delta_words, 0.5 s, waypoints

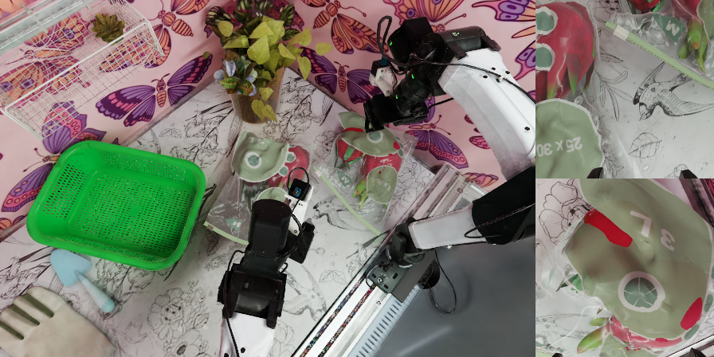R 268 563 377, -4 99 12, 97 1 26, 67. L 67 586 161, 43 67 61, 87 -13 -47, 40. Camera 749, 1 92 39, 100 -1 0

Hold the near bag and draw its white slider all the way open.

R right 0 tipaway 0 close 1 L right 4 up 6 away 3 tipaway 1 cw 1 close 1
